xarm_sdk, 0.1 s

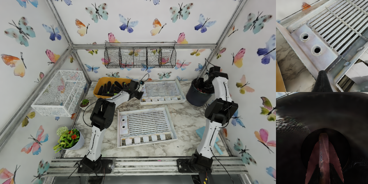R 523 -498 138, 38 -14 -92, -35 -94 0, 17. L 527 17 71, 56 -44 -71, -62 -79 0, 0. Camera -53 42 802, 63 0 -77, -1 -100 0
right.set_servo_cartesian([522.9, -497.9, 137.7, 179.9, -23.7, -20.2])
right.set_gripper_position(148)
left.set_servo_cartesian([527.4, 17.4, 71.1, 179.7, -45.1, -37.9])
left.set_gripper_position(0)

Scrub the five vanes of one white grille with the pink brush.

right.set_servo_cartesian([521.8, -496.5, 147.1, 180.1, -25.1, -20.2])
right.set_gripper_position(0)
left.set_servo_cartesian([524.6, 19.3, 64.8, 179.2, -43.5, -37.5])
